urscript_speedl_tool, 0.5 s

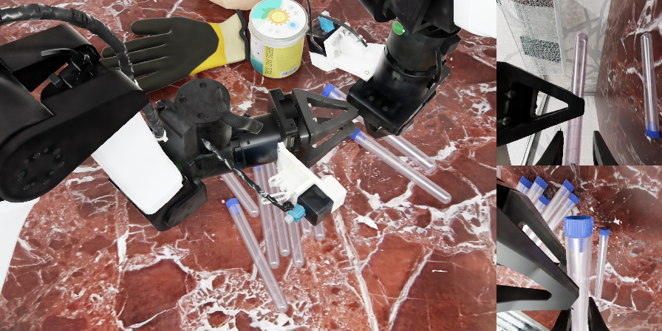R 155 583 399, -6 100 5, 66 0 75, 14. L 118 589 411, 96 1 28, 0 100 -1, 29. Camera 708, 0 86 51, 100 0 0

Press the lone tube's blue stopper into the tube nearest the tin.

speedl(in_tool([-0.012, -0.005, 0.029, 0.02, 0.00, 0.00]), a=5) # right
rq_move(255) # right
speedl(in_tool([-0.139, -0.020, -0.063, 0.00, -0.28, 0.00]), a=5) # left
rq_move(162) # left
